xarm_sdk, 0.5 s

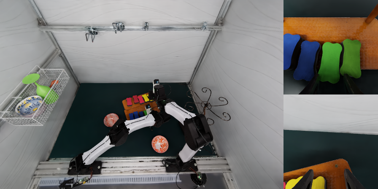R 472 -149 199, 87 17 -46, 14 -99 -9, 50. L 341 -115 39, 67 24 -70, 36 -93 2, 41. Camera -131 -45 879, 64 -2 -76, -2 -100 1
right.set_servo_cartesian([471.9, -148.5, 199.5, -169.0, -62.1, -1.4])
right.set_gripper_position(481)
left.set_servo_cartesian([341.2, -114.7, 38.7, 178.0, -45.2, 22.5])
left.set_gripper_position(387)

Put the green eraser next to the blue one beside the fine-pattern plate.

right.set_servo_cartesian([471.8, -148.6, 199.3, -169.0, -62.1, -1.4])
right.set_gripper_position(473)
left.set_servo_cartesian([344.4, -107.9, 32.6, 178.0, -45.2, 23.5])
left.set_gripper_position(376)
